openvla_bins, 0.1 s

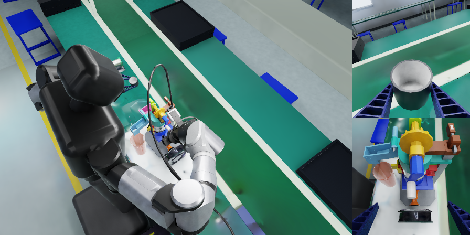R -17 54 1019, -44 -10 89, 79 -52 33, 102. L -261 -216 1402, 95 -15 28, 24 92 -32, 53. Camera 1228, 0 -53 -84

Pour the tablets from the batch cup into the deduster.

128 128 128 128 128 128 253 125 127 133 126 125 124 92
